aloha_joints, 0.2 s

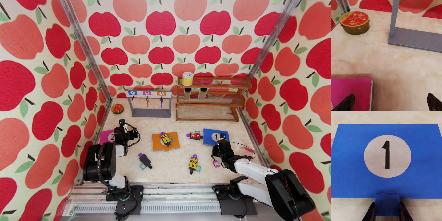R joints 17 65 12 5 18 20, 261 -276 26, 69 -11 -71, -16 -99 -1, 30. L joints 7 90 23 37 4 -4, 380 338 67, 87 4 -49, 10 -99 10, 95. Camera -131 77 889, 64 0 -77, -1 -100 0
[0.127, 1.570, 0.409, 0.643, 0.065, -0.065, 1.00, 0.300, 1.138, 0.203, 0.079, 0.312, 0.349, 0.32]

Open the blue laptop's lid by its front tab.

[0.127, 1.570, 0.409, 0.643, 0.065, -0.065, 1.00, 0.300, 1.138, 0.203, 0.079, 0.312, 0.349, 0.26]
